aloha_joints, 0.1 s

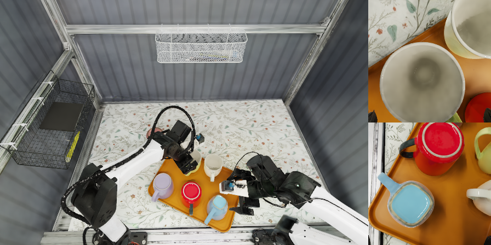R joints 43 50 45 -53 -18 -41, 126 -113 163, 15 58 -80, 99 -5 15, 97. L joints -39 94 73 -44 9 18, 288 44 128, 22 -37 -90, -86 -51 0, 97. Camera -118 60 882, 63 -1 -78, -2 -100 -1
[-0.679, 1.643, 1.270, -0.771, 0.151, 0.320, 1.00, 0.751, 0.869, 0.786, -0.917, -0.311, -0.717, 0.99]

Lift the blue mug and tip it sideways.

[-0.667, 1.599, 1.294, -0.822, 0.166, 0.328, 1.00, 0.776, 0.923, 0.814, -1.009, -0.294, -0.678, 1.00]
